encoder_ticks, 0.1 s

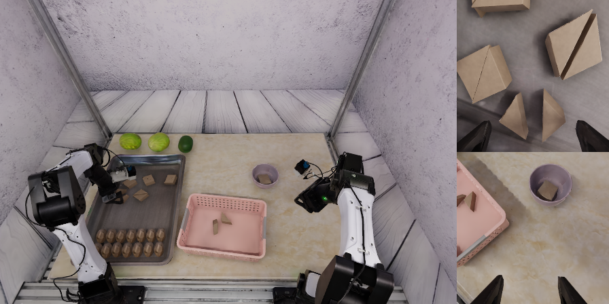R joints -19 70 64 -65 -29 -54, 266 -312 190, 43 37 -82, 64 -77 -1, 55. L joints 18 117 86 -59 10 77, 371 395 40, 6 -15 -99, -87 -50 2, 85. Camera -166 -79 887, 67 2 -74, 1 -100 -2
1833,2844,2774,1308,1720,1434,55,2250,3375,3023,1377,2159,2928,85

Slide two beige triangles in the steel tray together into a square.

1833,2844,2774,1308,1720,1434,55,2251,3373,3024,1378,2164,2929,86
